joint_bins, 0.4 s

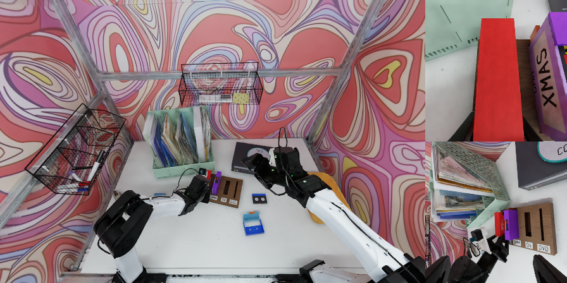R joints 22 71 62 -27 -14 60, 339 -124 254, 64 53 -56, -19 -59 -78, 86. L joints -37 103 49 6 -15 -16, 371 79 40, 67 -18 -72, -26 -97 0, 40. Camera -89 3 843, 70 3 -71, 1 -100 -3

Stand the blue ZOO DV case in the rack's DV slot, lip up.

128 128 128 128 128 128 246 126 97 127 97 126 125 115
